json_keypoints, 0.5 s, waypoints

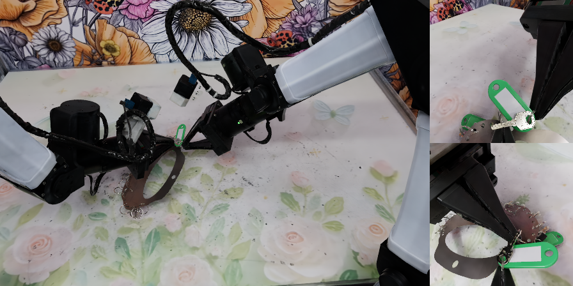R 303 -5 76, 7 80 -60, 95 -23 -20, 1. L 318 40 65, 50 -80 -33, -85 -53 2, 2. Camera -137 -39 512, 71 -3 -71, -6 -100 -2
{"right": {"points": [295.1, -100.2, 147.8, 292.9, -2.1, 77.8, 313.2, -7.1, 73.5]}, "left": {"points": [258.0, 136.1, 104.9, 308.4, 33.9, 65.5, 327.1, 45.7, 65.1]}}

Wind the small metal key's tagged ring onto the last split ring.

{"right": {"points": [300.1, -107.0, 155.3, 309.7, -10.8, 83.4, 328.5, -17.0, 80.4]}, "left": {"points": [256.4, 137.6, 102.6, 307.3, 36.5, 61.6, 324.2, 47.2, 61.0]}}
